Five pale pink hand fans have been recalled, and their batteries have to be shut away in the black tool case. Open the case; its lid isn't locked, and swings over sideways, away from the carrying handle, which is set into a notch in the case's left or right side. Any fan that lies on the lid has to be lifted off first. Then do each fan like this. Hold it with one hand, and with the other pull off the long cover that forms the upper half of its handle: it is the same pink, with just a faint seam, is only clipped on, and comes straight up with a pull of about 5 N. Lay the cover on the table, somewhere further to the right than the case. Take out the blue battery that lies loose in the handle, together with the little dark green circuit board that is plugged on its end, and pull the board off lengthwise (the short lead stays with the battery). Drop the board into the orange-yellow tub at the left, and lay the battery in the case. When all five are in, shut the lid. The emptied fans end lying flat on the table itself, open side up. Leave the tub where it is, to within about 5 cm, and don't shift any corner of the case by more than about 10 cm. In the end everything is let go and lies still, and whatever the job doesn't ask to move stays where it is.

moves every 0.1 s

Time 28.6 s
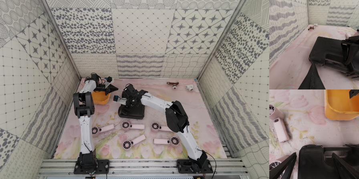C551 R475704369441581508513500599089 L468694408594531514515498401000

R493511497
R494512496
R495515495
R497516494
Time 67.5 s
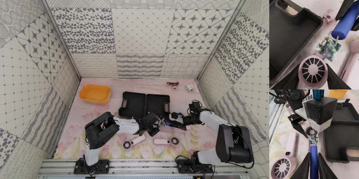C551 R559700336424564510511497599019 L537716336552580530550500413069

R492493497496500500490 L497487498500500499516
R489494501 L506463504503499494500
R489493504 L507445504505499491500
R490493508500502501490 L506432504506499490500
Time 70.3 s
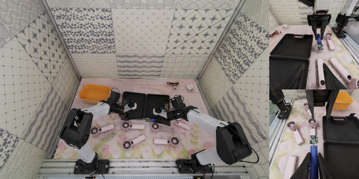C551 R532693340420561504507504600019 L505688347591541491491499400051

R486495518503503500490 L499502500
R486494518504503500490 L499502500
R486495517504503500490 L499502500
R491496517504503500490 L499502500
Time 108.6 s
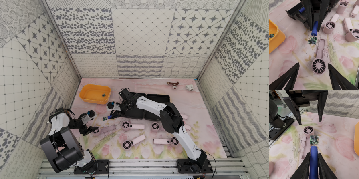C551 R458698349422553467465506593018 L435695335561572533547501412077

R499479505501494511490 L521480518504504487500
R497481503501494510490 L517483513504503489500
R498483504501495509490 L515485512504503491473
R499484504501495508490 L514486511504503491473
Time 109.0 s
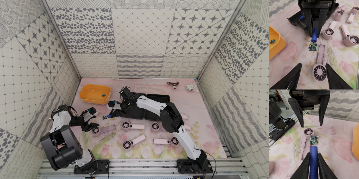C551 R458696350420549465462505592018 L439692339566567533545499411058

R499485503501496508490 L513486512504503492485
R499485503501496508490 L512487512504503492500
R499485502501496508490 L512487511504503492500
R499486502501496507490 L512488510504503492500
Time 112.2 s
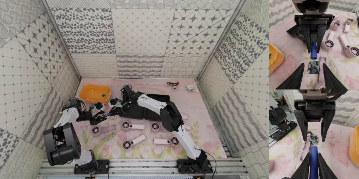C551 R458693351418542461458502591018 L451690347575558532540498409051

R500498500 L500502501501498502500
R500498501
R500498500 L500502499
R500497501 L500502498500498502461
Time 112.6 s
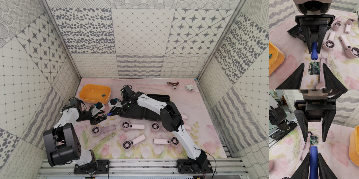C551 R458693351418542461458502591018 L451690347575558533541499409042

R500498500 L500502499500499502461
R500498500 L499502500500499502480
R499498501 L499502500500500501486
R499498501 L499502499499500501486
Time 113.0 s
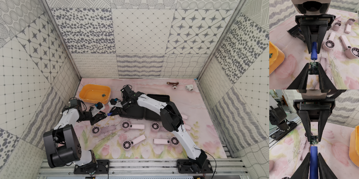C551 R458693351418542461458502591018 L451690347574559533542499409026

R500498501 L499502499499500501486
R500498501 L499502499
R500498500 L499502499
R499498500 L499502499
R499498500 L499502500
R500498501
R500498501
R500498501
R500498500
R500498500
R500498500
R500498500
R500498500
R500498500
R500498500
R500498500
R500498500
R500498500
R500498500
R500498500
R500498500
R500498500
R500498500
R500498500
R500498500
R500498500
R501500501500500499490 L499499499
R503502502500501498490 L497499498
R504504502500501497490 L494498496
R505505503500502496490 L491496495
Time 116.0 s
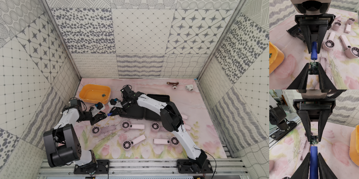C551 R458693351418542461458503591018 L451690347574559533541499409026

R507506505501502496490 L486495493
R508508506500502496490 L482494492
R511510508500502496490 L478493490
R511509507500501497490 L478490489
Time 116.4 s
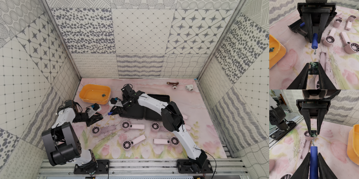C551 R460691353418544463460502592018 L444691345571562533543498410026

R516512512500503496490 L487487504503502498490
R520517515499505494490 L494487520503502498490
R527519522499508492490 L498489532503501498490
R532521528499511491490 L500489538503500498490
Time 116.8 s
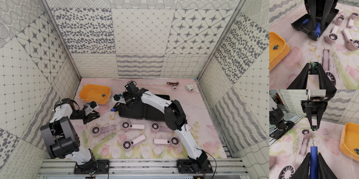C551 R465689359416544469466501594018 L440691349570564531542498409026

R533522530499512490490 L499489541503498498490
R532522529499512490490 L498489543503497499490
R530522528499511489490 L497489543502497499490
R531524527498511489490 L498489543502497498490
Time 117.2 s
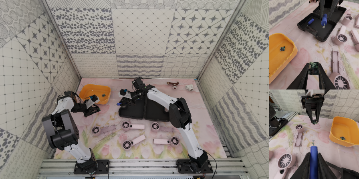C551 R475688370415549480477500597018 L437691362568567532544498410026

R532524527497512489490 L498489543502497498490
R532523528497512489490 L499490542502497498490
R533521528497512489490 L499489542502497498490
R532521527497512489490 L499489542502498498490
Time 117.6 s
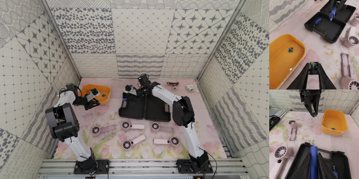C551 R485689380416554491490500599018 L435691374565569532546499411026

R532521528497512490490 L499489542501498498490
R531519529498512490490 L499490541501498498490
R528525528498512491490 L501492539500498497490
R526532527499512491490 L501494537500498497490
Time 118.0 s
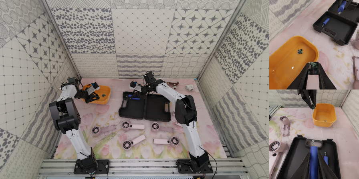C551 R495690389419559502502500600018 L432691388562571534548501412026

R520546520498512491490 L501499535499498497490
R514557513498512491490 L502503533499499497490
R508553506497509492490 L504501522500499497490
R505547505498506494490 L505504517500499496490
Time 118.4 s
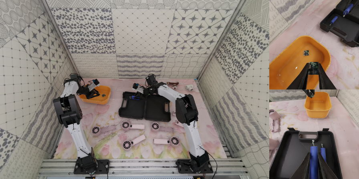C551 R500700393423563509512501599018 L430695397560573533549499413026

R501539506500503496490 L505505514501499496490
R500543503499502497490 L505506516502500496490
R502547500497501496490 L505504515502500497490
R502549498496501495490 L506502514503501497490
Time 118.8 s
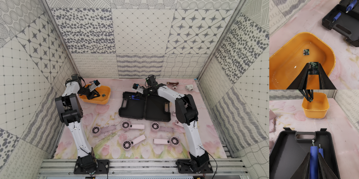C551 R499701395422562512514497599018 L430700399559575531550497414026

R502549498496501495490 L506499513504501496490
R502552496495501495490 L506498512505501496490
R503554495494501494490 L506499511505501496490
R503555495493501494490 L506499511505501496490
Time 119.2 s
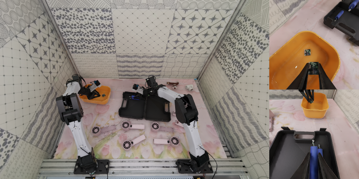C551 R499702395422561514514495599018 L429702400558575532550498414026

R503555495493501494490 L506500510504501495490
R503557494493500494490 L506502510503501495490
R504556494492500494490 L507500508503501495490
R504553493492500494490 L507495508504501495490
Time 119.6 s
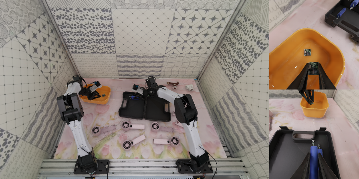C551 R499704396422561514514495599018 L429705401558575531550497414026

R504551493493500494490 L507490508505501496490
R503548493493500494490 L507489508505501496490
R503548493493500494514 L507489507504501495524
R503549493493500494512 L507489507504501495524
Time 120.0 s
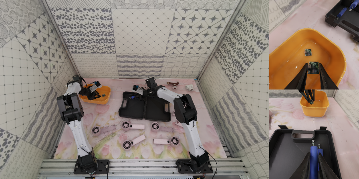C551 R499706396422561514514496599025 L429705402558575532551498414040

R504545493493501494509 L507490506504501495518
R504536493494500495500 L507492505503501496500
R502521495497500497500 L506495503502501497500
R500506498 L504496501
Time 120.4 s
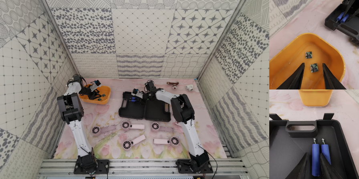C551 R501717394425565511515501599029 L431703403561572533550498413049

L501497501
hold
R499499499
R499499499
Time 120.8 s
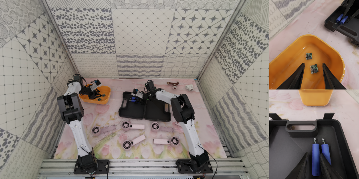C551 R501717394425566511515501599029 L431703403561571534549499413049

R499499499
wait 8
R500498500
R500498501
R500498501
R500498500
R500498500
R500498501
hold
R500498501
hold
R500498500
hold
hold
R500486500 L499491500
R500474500 L500481500
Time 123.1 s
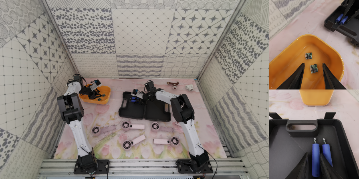C551 R501717393426566510514502599029 L431702403561572533550498413049

R499458501 L506475492
R498443503 L512475483500501499500
R498441504503500502500 L515477478
R500449495 L521473474501502499529
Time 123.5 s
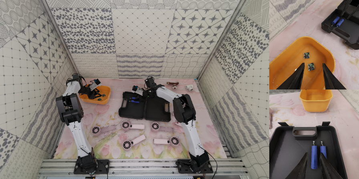C551 R500706394426566510514501599029 L433697399562572532549497413056

R503463484501499500500 L526472470502503498529
R505473476 L529476466503503498515
R505479472499498498500 L530478466503503498500
R506482472500498498520 L531482467504503498500
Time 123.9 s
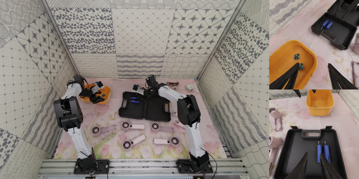C551 R501699387426567508513503599034 L441692388563572530546496412077

R506482473501498499520 L531485469504502498500
R507483473502499499512 L531489468504502497500
R507484474503499499500 L530490468505502497500
R506485475504499499500 L529491469505502497500
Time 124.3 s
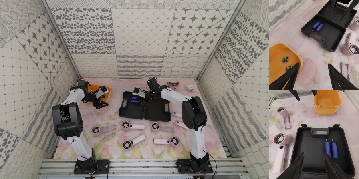C551 R504696377427568505511505599049 L450691376564571528544496410077

R505486476504499500500 L530491469505502497500
R505488476504499500500 L530491469505502497500
R505490477504499500500 L531492468504502497500
R505491477504499500500 L530493468504502497500
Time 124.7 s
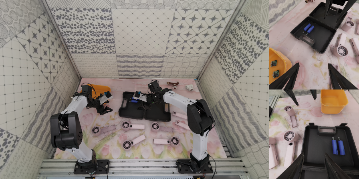C551 R506694368428569503509504599049 L459690364566570527541496409077

R505492477504499500500 L529494468504502497500
R505494477504499500500 L528497468504502497500
R505496477504499500500 L528500468503502497500
R505499477504499500500 L528505469503501497500
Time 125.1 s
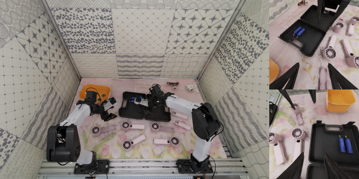C551 R508695358429570502507504600049 L468690352569568525537497407077

R505501478504499500500 L526508470503501497500
R504504479504499500500 L524514473503500498500
R504505480504500500500 L523517476504500498500
R503507482504500500500 L521521480504500498500
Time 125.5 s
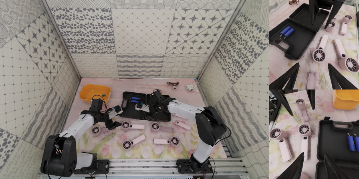C551 R510698349430572500504504600049 L476696340571567522534495406077

R503507485504500501500 L518521484505499498500
R501504491504501501500 L513515493506499498500
R501506493503501501500 L508505501506498498500
R501506494503501501500 L504497507506498498500
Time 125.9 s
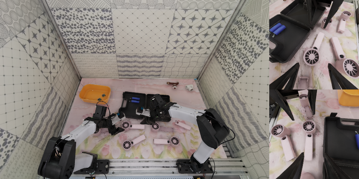C551 R511702344431572500503503600049 L480702336571567522533495406077

R501507493503500501500 L502495507506498499500
R501503496503501501500 L501497503504499499500
R499500498504501502500 L501498502504499499500
R499499499504501502500 L501498501504500499500
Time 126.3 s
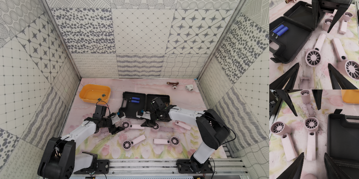C551 R512705341431572499502503600049 L480701337571566524534497406077

R500501498503501501500 L501498501
R500502498
R500502498
R500503498
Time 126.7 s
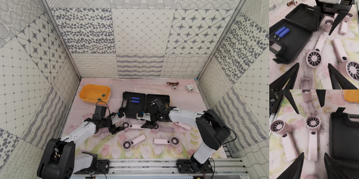C551 R512707340431573499502503600049 L480701337572565526534499406077

hold
R500498501503501501500
R499495503503501502500
R499495503503501502500
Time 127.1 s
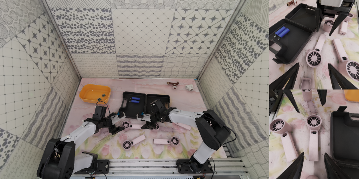C551 R512707339431573500502502600049 L480701337572565526534499406077

R499496502
R500497502
R500497502
R500498502
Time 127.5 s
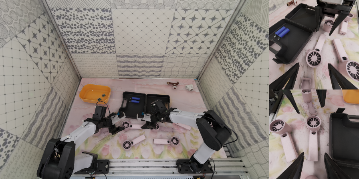C551 R512707340430572501502500600049 L480701337572565526534499406077

R500499501
hold
hold
hold
R495507499 L507510502
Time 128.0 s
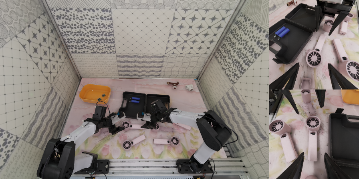C551 R512706340430571502503500600049 L480701337572565526534499406077

R490513498 L512518504
R490513498 L511517504
R491518499 L509517508500499500500
R494522501498501498500 L507513511
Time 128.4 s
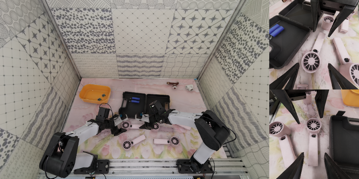C551 R509708339429570503502498600049 L484706337572566523532498405077

R494523500497501498500 L508515510
R495522499497501498500 L506515508
R496519499 L505512508
R497517500 L504509508
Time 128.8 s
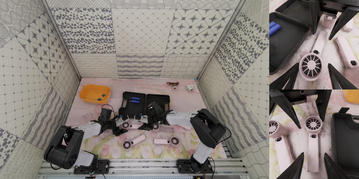C551 R507711339429571503503499600049 L485711337572566523532498405077

R498517500 L504509507
R498517500 L504509506
R499517499 L503510505
R499516498 L502508504
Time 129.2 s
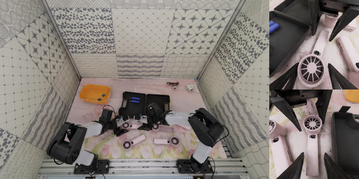C551 R507713340429571503503499600049 L486714338572565524533499405077

R500514498 L502505504
R500513498 L501503504
R500513498 L501503503
R501513498498499498500 L500503502
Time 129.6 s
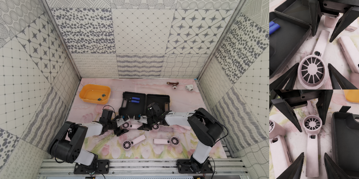C551 R506714340429570503503499600049 L487714339572565525533500405077

R501513498498499498500 L500503502
R501510498 L500503501
R500505499499500499466 L500502501499500500462
R500501500500500500466 L500500501500500500462
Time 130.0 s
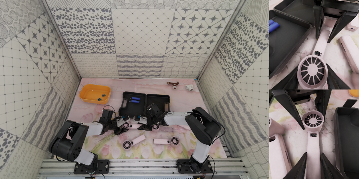C551 R507716339430572502503501600033 L487715339572565525533499406059

R499500500500500500482 L500500501500500500480
R499500500501499500485 L500499500500500500483
R499500500501499500485 L500499500500500500483
R499500500501500500485 L500499500500501500483
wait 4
R500498500 L496505498498499503490
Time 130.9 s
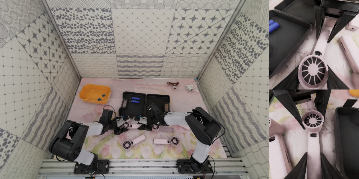C551 R507717339430572502504501600032 L486715339572565525533499406058

R501496500 L491510496496498507490
R501493500 L487515495495497510490
R502489500 L483519493494496512490
R503485500 L484519493494496511490
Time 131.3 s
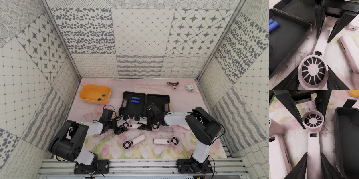C551 R507716339430572502503501600032 L486715339571566524533498406058

R503482500 L485518492495496511490
R504478500 L486518493496496510490
R504475500 L486518493496496510490
R504471500 L485518494496496510490
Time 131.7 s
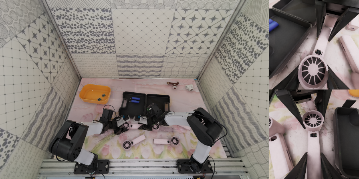C551 R507715339432573502504500600032 L486715339571566523533498406058

R503469501 L484518493495496511490
R505462502 L485517494496496510490
R508455502 L486517494496496510490
R515450501499502502490 L486517494496496510490
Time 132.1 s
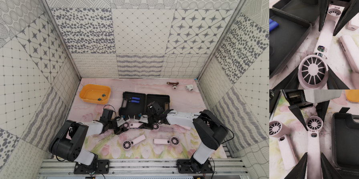C551 R508707338432573502503500600032 L486715339571567523533498405058

R522449500499504502490 L486517494496496510490
R532457497498505502490 L491511496498497506490
R538466493498506501490 L495506498499498502490
R543478490497506501490 L499501500500499500490
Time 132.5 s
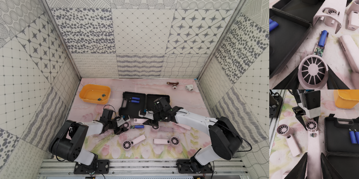C551 R516695339431572509509497600032 L486715339571567523533498405058

R546489485496506501490 L503497501501500497490
R547495484495505500490 L503498499
R545495484496505501490 L502499500
R544492485497504502490 L502499500
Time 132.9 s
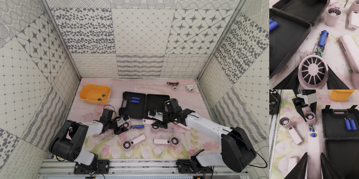C551 R531695337433573513518498598032 L486715339571567523533499405058

R543493484498504502490 L502499500
R543493483498504502490 L502499500
R542494482497504502490
R541495481497503503490
